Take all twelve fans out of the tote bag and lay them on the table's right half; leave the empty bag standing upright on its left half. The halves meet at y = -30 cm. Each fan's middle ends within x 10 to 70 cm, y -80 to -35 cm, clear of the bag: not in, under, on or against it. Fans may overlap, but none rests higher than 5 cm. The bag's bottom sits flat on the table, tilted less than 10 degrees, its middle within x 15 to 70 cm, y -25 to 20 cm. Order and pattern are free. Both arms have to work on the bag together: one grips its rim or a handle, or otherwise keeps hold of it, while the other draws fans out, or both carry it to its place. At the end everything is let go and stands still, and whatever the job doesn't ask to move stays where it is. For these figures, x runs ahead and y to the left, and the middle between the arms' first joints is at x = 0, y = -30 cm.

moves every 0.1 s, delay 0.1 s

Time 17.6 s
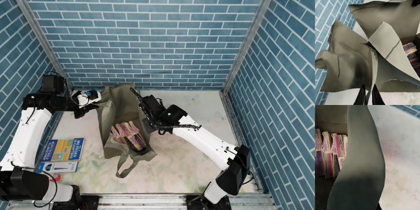C551 R493662359481582553590493542011 L434646371562564545526538411011

R487472514517510502500 L490518483493517499500
R490474516517509502500 L493517482493515499500
R493474519517507501500 L495515482493514498500
R495473522517506500500 L498513481493512498500
R498475525517504500500 L500514480493510497500
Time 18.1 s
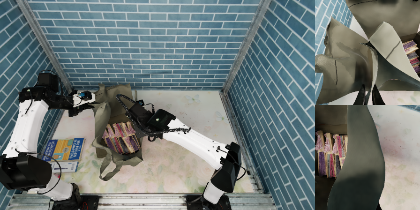C551 R486663354485582555594495533011 L428649373565566539515539409011

R501478526517503499500 L502515480493508497500
R503481527516502499500 L504516480493507496500
R503484527516501499500 L504519480492507496500
R504486527516501498500 L505519480493507496500
R505485527516501497500 L505514480493507495500
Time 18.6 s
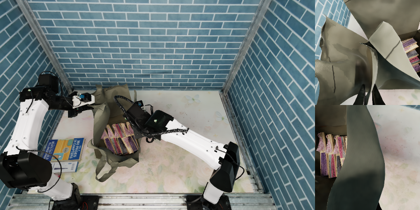C551 R485663353485582556595497531011 L427652373565567537513539409011

R505485527516501497500 L506511480493506495500
R506484527516501496500 L506507480493506494500
R506484527516501496500 L506507480493506494500
R506484528516500496500 L506507480493506494500
R506484527516500496500 L506507479493506494500
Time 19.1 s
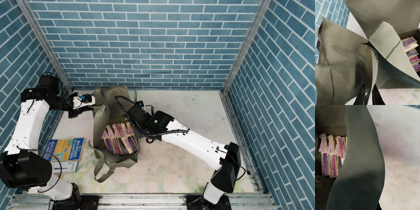C551 R485663353484581556595498530011 L427653373564567537512539409011

R504484526516500496500 L507507480493506495500
R504484526515500495500 L508506480493505495500
R504485525515500495500 L510504481493505495500
R504485523514501496500 L510503482492504495500
R503485520512502497500 L510501483492503495500
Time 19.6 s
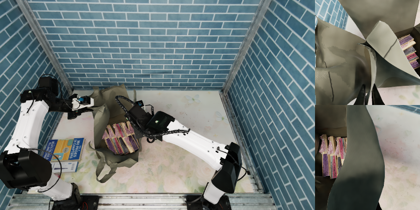C551 R485663355484580558594495533011 L426655372566566536509540409010

R502485517511503499500 L509501483491501495500
R500486513509504501500 L508502484491500496506
R498487510507504503500 L507503485490500496500
R497488507505503505500 L505503486491499497506
R495488505504503506500 L504503488491499498500
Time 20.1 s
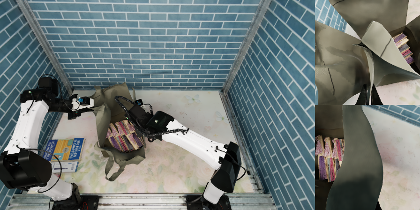C551 R488662358490576564593486533011 L427654371568565534508540409007

R493489503503502507500 L503503491493499498500
R492491502502501507500 L502502493494499498506
R492492501501501507500 L502501496496499499500
R492492500500500507500 L501500498
R492493499500500506500
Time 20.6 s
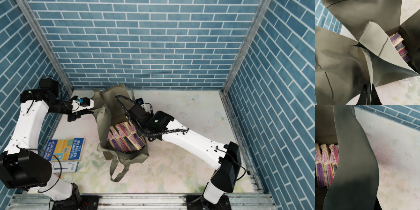C551 R488662360491575566594484530012 L427655368568566531509535407005

R492493499500499506500
R493494499500499505500
R493494499500499504500 L501499502
R494495498500498504500 L501498502
R495497498499498503500 L501498502
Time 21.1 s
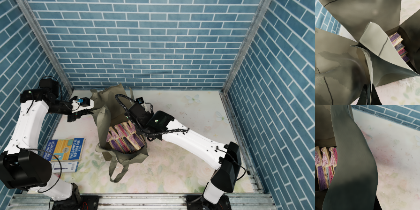C551 R488660360490574567595487528012 L427655368568567530509533406005

R496500498 L502498501
R498500497 L502499501
R498500497 L502500501
R498500497
R499499498
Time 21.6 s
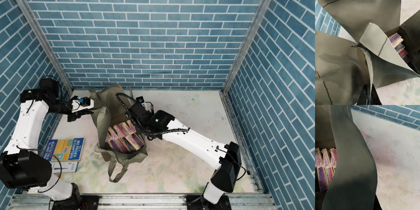C551 R487660360489574567595489529012 L427655368568567530509533406005

R499499498
R500500498
hold
hold
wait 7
R500505499500500499508 L500504501
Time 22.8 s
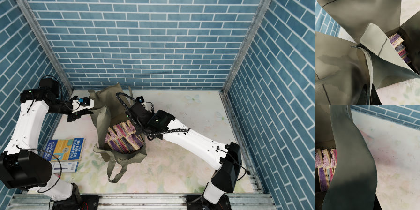C551 R487660360488573567595490529012 L428655368568567530509533406005

R500510499 L500508501
R500511499 L500507501
R501512499 L500503502
R506511500497500501500 L494499501504499500500
R511511502496500504500 L489499498505498499500
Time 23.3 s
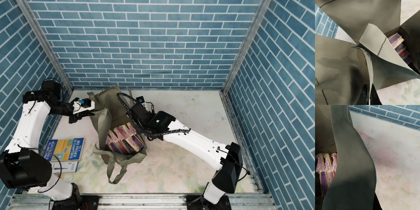C551 R487660361486572568595491529012 L428658367569566528510530405005

R519512505493499510500 L480500495507497498500
R524512507491499514500 L473501493508496498500
R528515509489499517500 L467503491508494498500
R529518509488498518500 L462506490508493500500
R529523508487497518500 L459511490507492501500
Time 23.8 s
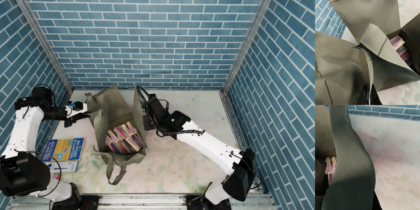C551 R494660364471572563595514528012 L423657364575556535517534408005

R530525508487497518500 L456516490506492503508
R529527506487498516500 L456521490505492506500
R528528503487497515500 L458524490504492508500
R522527500489497512500 L465525490502494510500
R517525498490497510500 L470525492501496511500
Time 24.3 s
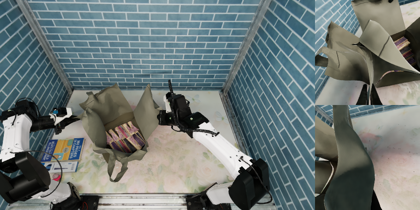C551 R505664369451567556587543525012 L412657361577543548533538413006

R510521495492497505518 L477523494500498512500
R506517493493498501518 L482521496499499513500
R506518492493498497511 L485519497498500512500
R510529492491500493500 L486518497497500511500
R512533493490501492500 L487517496496500511500
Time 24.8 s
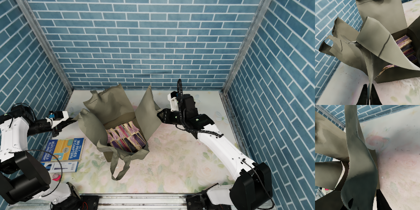C551 R505662370441559555579554528029 L408659360575541551534541416005

R513533494490501492500 L487517496496499511500
R518526489491501489500 L488517497496499510500
R522518484493500487500 L490516497495500509500
R527505476495498484507 L492514498495500508500
R532490471498497483507 L494513498495499506500
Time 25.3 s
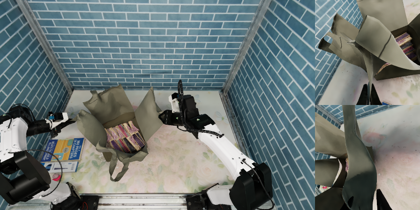C551 R508664369443563553581552526031 L406660360573544552532544416005

R527488475499498485500 L495511499495500505500
R519491476499497485500 L496510499495500504500
R513500476497497483500 L497508499496500503500
R501506478496496480505 L501502499
R491505479497496479505 L504496498
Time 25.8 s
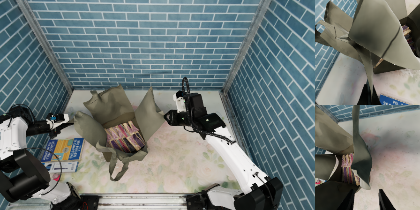C551 R514655363449566555586540531037 L404664360570551550530542414004

R479506481498495477500 L504495498
R475511485498497475500 L504495498
R482515489497499477500 L504495498
R484515491498500476500 L504495498
R483513491499500475500 L504495498
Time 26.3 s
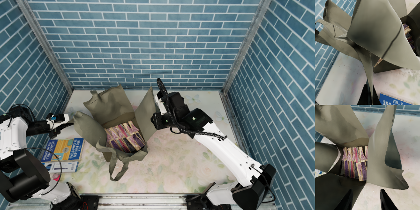C551 R499651357455572553588523542040 L404665360570551550530542414004

R482511492500500476500 L504495498
R479518495498500478500 L503495499
R482525501497501479500 L503495499
R481527505496501481500 L502496500
R481533507495501483506 L502496500
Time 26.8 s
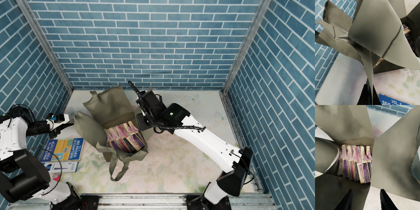C551 R484652357465577554588507547040 L404664359570551549530541414004

R481536508495500486506 L501497501
R483538509495500488500 L501497502
R484542508496499489510 L501497502
R484544508497497491510 L501497502
R484546507498496493505 L500498502
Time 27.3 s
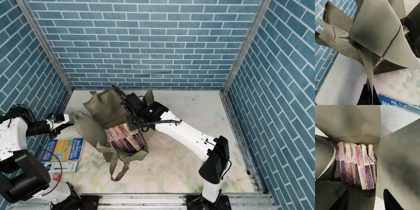C551 R474663362471582550588502548052 L404664359570551549530541414004

R486552505499495493512 L500498502
R487558503498494493512 L500499501
R488560503499493494507 L500499501
R491545501499494494500
R492540501499494495511
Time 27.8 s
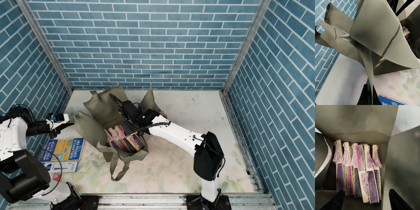C551 R468678365470582549586501551066 L405664359571550550531541414004

R492536501500495495511
R495540500499495494506
R497543499498495493500
R499540498497495493500
R501533497497496493500
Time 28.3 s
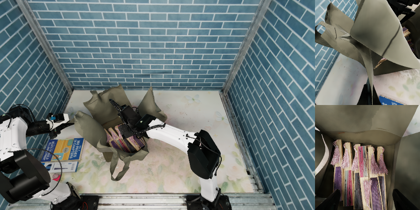C551 R464686367466580550583502555077 L405663359571550550531541414004

R502529497497497493506
R503529496497497492506
R504532496497497492500
R505534495497497491500
R506535495496497491500
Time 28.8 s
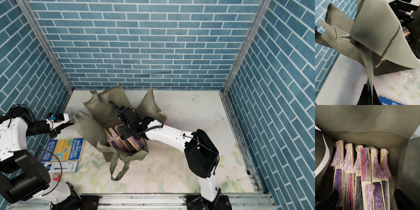C551 R462688368463579550582502557082 L405663359571550550531541414004

R506533495496498491500
R507529494496498491500
R507527494496498491500
R508525493496498491500
R509525493496499491500
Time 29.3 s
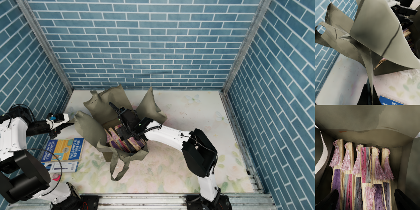C551 R461691368463578550581502558082 L405663359571550550531541414004

R509525493496499491500
R509526493496499491500
R510524494496499491500
R509517495497499493500
R507508497498500495500
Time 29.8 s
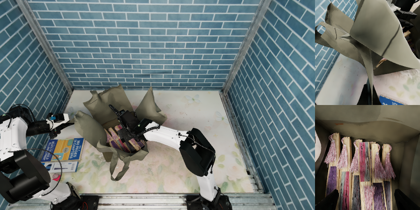C551 R462696367466581547581500559082 L405663359571550550531541414004

R504501499
R502499500
R501498501
R499497502
R498497502
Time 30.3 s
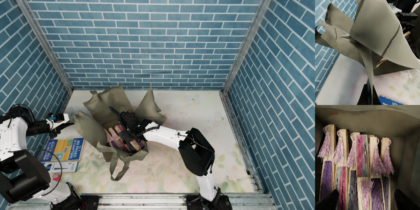C551 R464698366469584545581498559082 L405663359571550550531541414004

R498497501
R498497501
R498497501
R498497501
R498497501
R498497501
R499498500
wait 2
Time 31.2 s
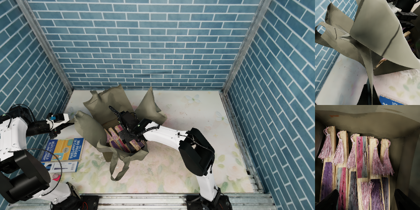C551 R464698367469583546581498559082 L405663359571550550531542414004

hold
R495503506
R490507512
R483513523
R480519528498499499500
R485516524
R486517525498499498500
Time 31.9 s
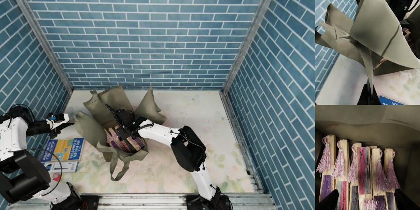C551 R457701373469583547581498558082 L405663359571550550531542414004

R486516522497498498500
R486513518498498499500
R491519514497498498500
R496522509496498498500
R495519508497498498500
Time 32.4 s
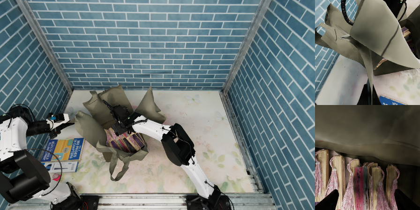C551 R451706382469583547581497558082 L405663359571550550531542414004

R498519505497498499500
R500518502498498499500
R501516501
R501515501
R501517500
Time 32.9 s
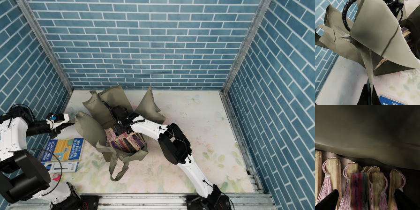C551 R450710384470584545581497559082 L405663359571550550531542414004

R501519500
R502522500
R502522500
R502519499
R502515500
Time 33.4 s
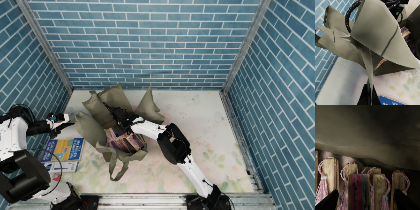C551 R450713384470584546581497559082 L405663359571550550531542414004

R502512500
R502512500
R502512499
R503512499
R503511499
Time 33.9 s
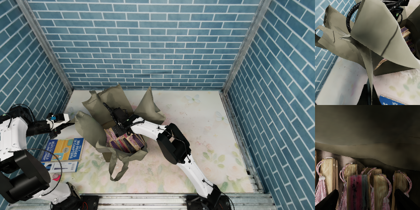C551 R450714384470584546581497559082 L405663359571550550531542414004

R503509499
R504509498497500499500
R504509497497500498500
R504509497497500498500
R504508497497500498500
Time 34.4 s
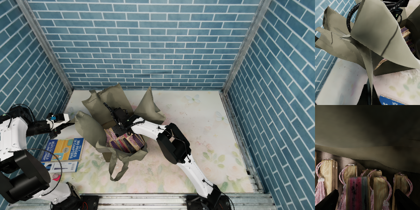C551 R449714385468583546580498560082 L405663359571550550531542414004

R504508497498500498500
R504508497498500498500
R504508497498501498500
R504508497498500498500
R504507497
R504507497
R504507497
R504507497
R504507497
R504507497498501498500
R504507497498501498500
R504507497498501498500
R504500497498501498500
R504494497498501498500
R503494497
R502495498
R500496496499501499489
R497496495499501499489
R494496493499501499483
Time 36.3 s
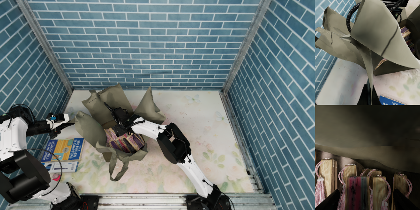C551 R450714385468583545580498560075 L405663359571550550531542414004

R491495492499501499488
R492494493500501500494
R493489496
R494489497502500501507
R496489498502500500507
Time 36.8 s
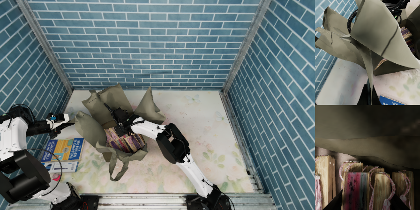C551 R450716384470585543581499559062 L405663359571550550531542414004

R496489498
R495490498
R495494498
R495498498
R495501498
R495501497
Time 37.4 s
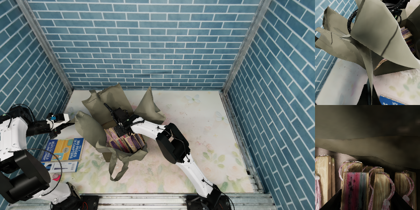C551 R450716384470585543581499559067 L405663359571550550531542414004

R495504498
R496507497
R496509497
R497511496
R499511496
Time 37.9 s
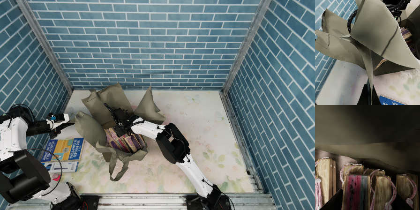C551 R449717384468584544581500559067 L405663359571550550531542414004

R500511495
R500511494
R501511494500499497500
R501511494500499497500
R501511494500500497500
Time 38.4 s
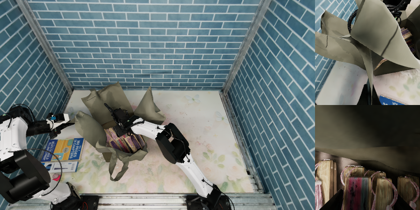C551 R448717385467583544581500559067 L405663359571550550531542414004

R501511493500499496500
R501511493500499496500
R502511493499500496500
R502511493499500496500
R502510493499500496500
R502510493499500496500
R502510493499500496500
R501503496499500496500
R500496499499500496500
R499495499500500496500
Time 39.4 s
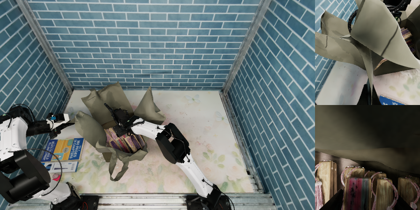C551 R448717385467583545581501559067 L405663359571550550531542414004

R498496497500500496500
R497496496501499497507
R496496495501499498507
R496496495
R496496496
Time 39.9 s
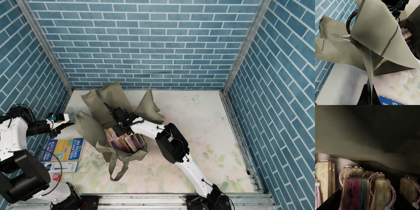C551 R449717385469584543581500559073 L405663359571550550531542414004

R496499496
R496502496
R496504496
R496507496
R496510496
R496511496
R496511496
R497511495
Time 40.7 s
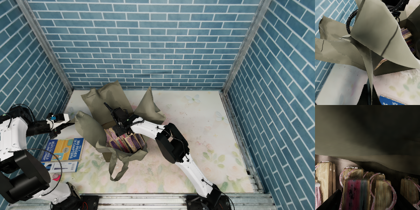C551 R448717385468584544581500559073 L405663359571550550531542414004

R497510495501500497500
R497510495501500497500
R497510495
R498510495501500497500
R498510495501500497500
R498510495501500497500
R498510495501500497500
R498510495
R497510495
R498510495501500497500
R498510495
R498500495
R497490495
R497491495501500497500
R497491495
R497491495
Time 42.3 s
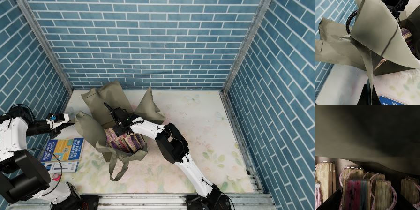C551 R448717385468584543581500558073 L405663359571550550531542414004

R497491495
R497491495
R497491495
R497495495
R497498495
R497501495
R497504495
R498508494
R498510494
R498510494
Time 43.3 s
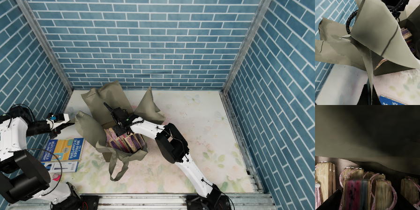C551 R448717385468584544581500558073 L405663359571550550531542414004

R498510494
R498510494
R498510494
R498510494
R498510494
R498510494
R498510494
R498510494
R498510494
R498510494
R498510494
R498510494
R498510494
R498501494
R498492494
R498492494
R498492494
R497492495
R497492495
